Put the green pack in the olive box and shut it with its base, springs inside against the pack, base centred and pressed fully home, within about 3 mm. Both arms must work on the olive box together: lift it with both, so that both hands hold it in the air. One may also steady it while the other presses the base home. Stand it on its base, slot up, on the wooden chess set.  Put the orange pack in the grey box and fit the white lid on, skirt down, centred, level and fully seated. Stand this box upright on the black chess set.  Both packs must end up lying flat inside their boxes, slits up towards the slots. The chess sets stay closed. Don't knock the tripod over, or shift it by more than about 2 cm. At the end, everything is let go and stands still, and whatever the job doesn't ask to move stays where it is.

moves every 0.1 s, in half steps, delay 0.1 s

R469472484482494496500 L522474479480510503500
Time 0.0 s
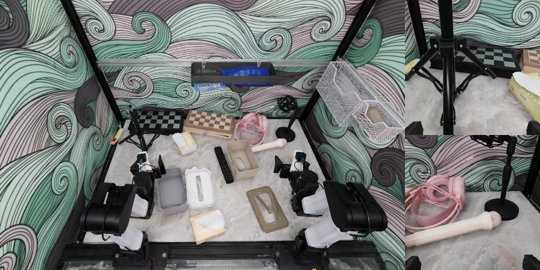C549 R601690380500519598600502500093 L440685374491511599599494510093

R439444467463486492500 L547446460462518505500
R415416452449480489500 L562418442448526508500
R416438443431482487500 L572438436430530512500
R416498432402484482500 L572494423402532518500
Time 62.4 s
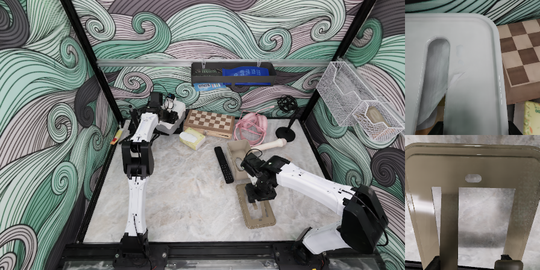C549 R557697331500600494599501516052 L459685448534570563589497455051

R431508510501526502500
R412508510501526502490
R435510509500522500490
R436510512500524500504
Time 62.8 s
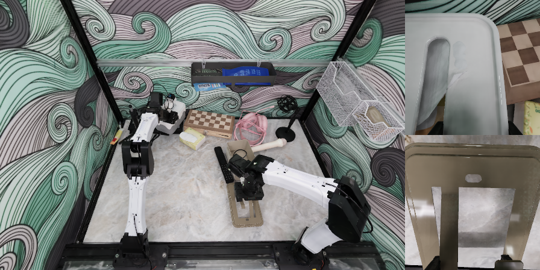C549 R546698331499600494600501507052 L459685448534570563589497455051

R432510518500526500500
R416510520500526500490
R441512513497520499490
R448512515497520499504
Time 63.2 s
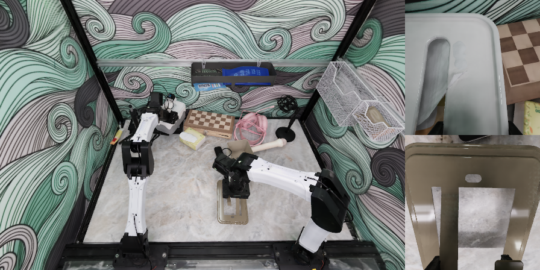C549 R533698334497600495600503497052 L459685448534570563589497455051

R445512520497522497500
R427512526497524497490
R447514517497518497490
R453516517496520495504
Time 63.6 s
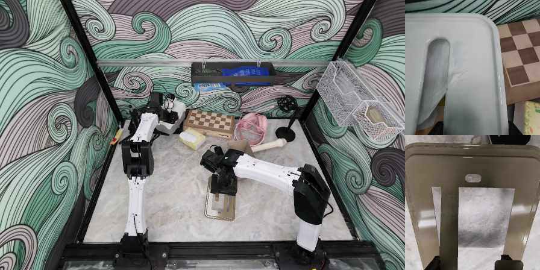C549 R521698338495600496599504488052 L459685448534570563589497455051

R452514521496522495500
R434514535496524495490
R453520523496518495490
R458528519494518494504
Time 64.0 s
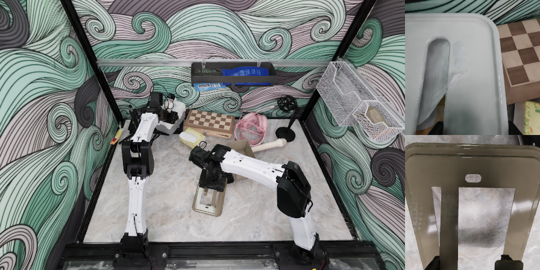C549 R510697343494600497597506478052 L459685448534570563589497455051

R460530519493518492500
R458530519495516493490
R472548510495512493490
R494558500493508492490
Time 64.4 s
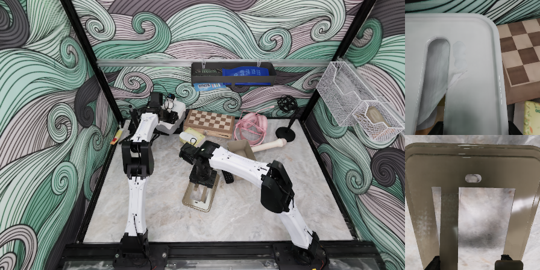C549 R502699347493600497595506471052 L459685448534570563589497455051

R498554501495506491504
R499554503496504495500
R497552503497502497490
R497548503
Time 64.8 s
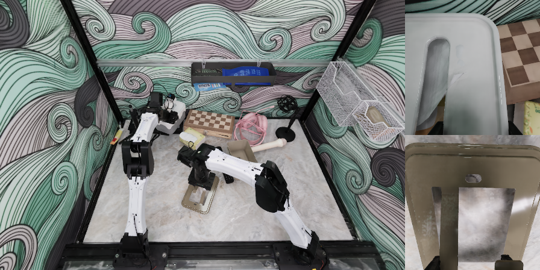C549 R501704347495600496595503468052 L459685448534570563589497455051

R501550502
R502548499497502497504
R504550499496502495500
R504550499496500495490
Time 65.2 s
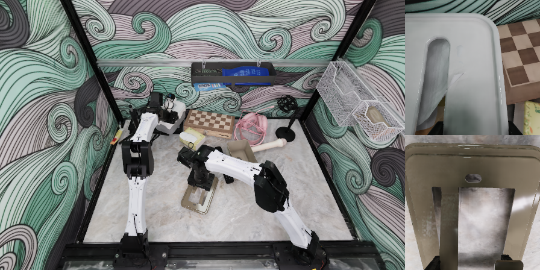C549 R500706348494600496595504468052 L459685448534570563589497455051

R504552499
R506550498496500495490
R506542498496500495504
R506536498
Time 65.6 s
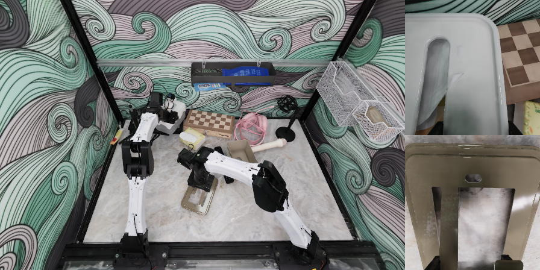C549 R500709348495600496594504467052 L459685448534570563589497455051

R506534498496500495490
R506534498
R506534498496500495525
R507530495497500497525
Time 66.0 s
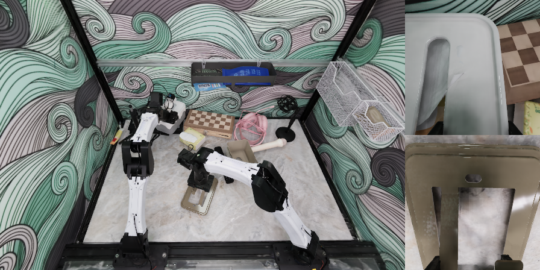C549 R500710348495600496594503467056 L459685448534570563589497455051

R506518498499500496517
R502506499
R497498503
R497496503
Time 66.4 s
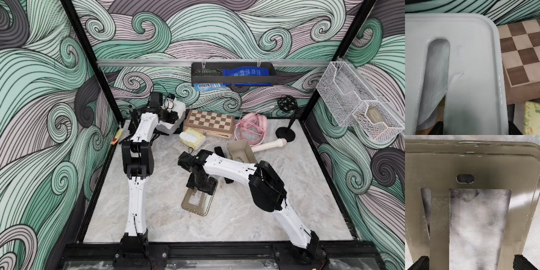C549 R501714347497600494594501467076 L459685448534570563589497455051

R497496503
R497496503
R497496503
hold
hold
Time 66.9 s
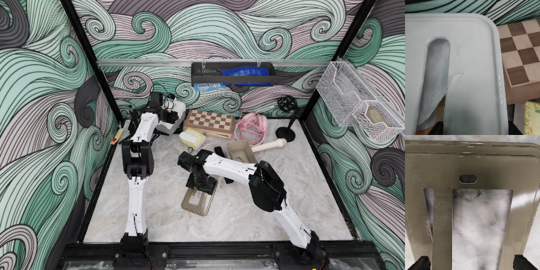C549 R501713347497600495594501467076 L459685448534570563589497455051

hold
hold
hold
R504458499 L502496499500500500516
R504416499 L503494501500500500516
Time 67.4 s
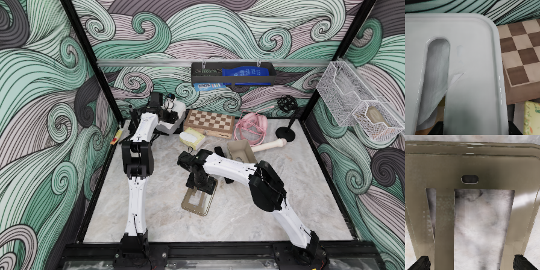C549 R501713347496600495594502467076 L459685448534570563589497455051

R505378496 L503494501499500498514
R514366491 L503500497
R525410529509482497517 L502514493
R535462568521464494517 L503522490493500498500
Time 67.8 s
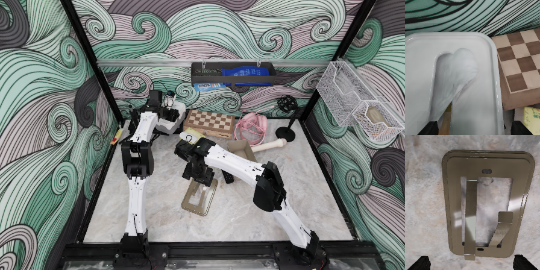C549 R497694350490600499594509468080 L459681449534567565589499455065

R536504600532448495509 L503520490493500498500
R527506628543440501500 L503518490493500498500
R509490643553434511500 L503508490496500499500
R494466647560430519500 L501500491
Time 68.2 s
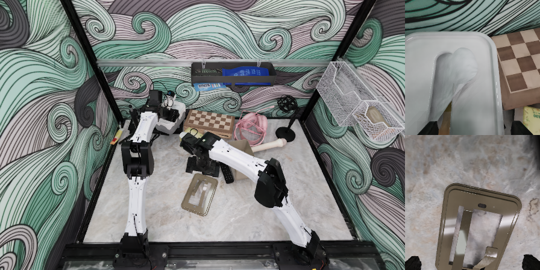C549 R503698362494600507599506490093 L459681449534568565589499455065

R481444647564426524500 L502480489500500500500
R476436651565426526500 L500462489504500499500
R476436651566426525500 L491428486510500498500
R477440649565424526500 L481394483516498498500
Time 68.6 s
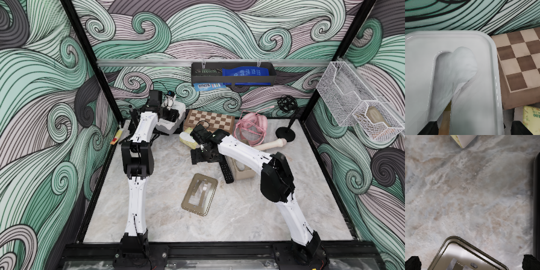C549 R505700383483595525597512523093 L459681449534568565589498455065

R475442643564424524500 L476372462518500498500
R470438641565422526500 L468360441518500498500
R467450627561426523500 L481378413510494498500
R466466612554432519500 L501398396504490501500
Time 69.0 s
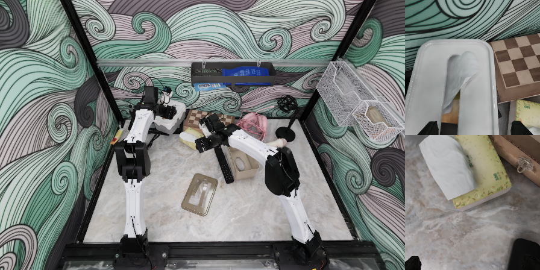C549 R507696406465585539583509555093 L456669443533565568590500456065

R467470584544444516500 L527424380494480500500
R467464561538454516500 L544442374485468501500
R471458536529466515500 L555452370480460499500
R474456522522476513500 L550464361474454499500
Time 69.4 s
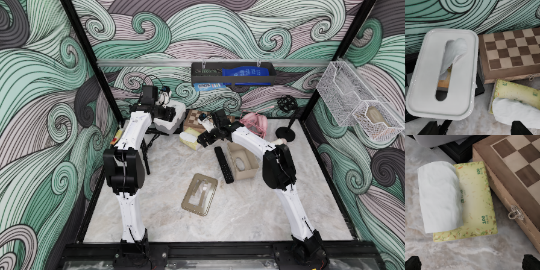C549 R506698419452577542568503573093 L460658425527568568593500464065

R478462514517484513500 L502476357474468503486
R484468514512490510500 L456486354474484505486
R486474514510492511500 L430494349473500508492
R488474513510492509500 L429492349476508509500
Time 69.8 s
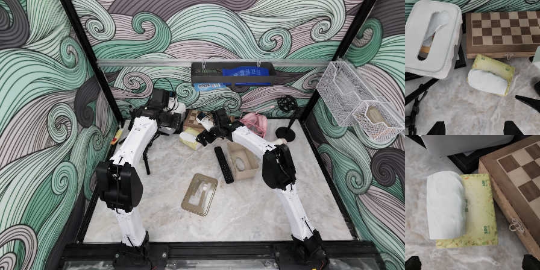C549 R504696420449575542564501577093 L465653405520575563596497473052

R491478512507494508500 L444492346476520509500
R495484510506496506500 L458494343475526507500
R498492507 L466498353477528506500
L472502363476526504500
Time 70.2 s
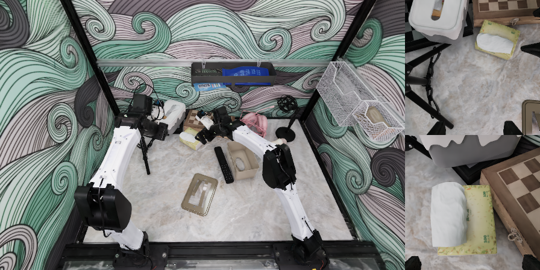C549 R502693421444571543561500579093 L455649386519581555595499469052

L483508389480524503500
R501506497 L489510410482520502500
R501506497 L497514437485514501500
R501506497 L501512457489510500500
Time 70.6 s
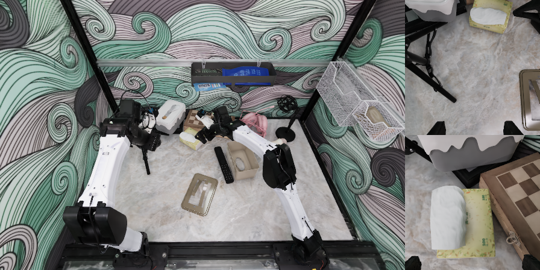C549 R502692422444570544561500579093 L451648373522585548592499460052

R501506497 L505510466493506498500
R501506497 L504506471495504498500
R501506497 L503504473495504498500
R501506497 L504502475495502498500
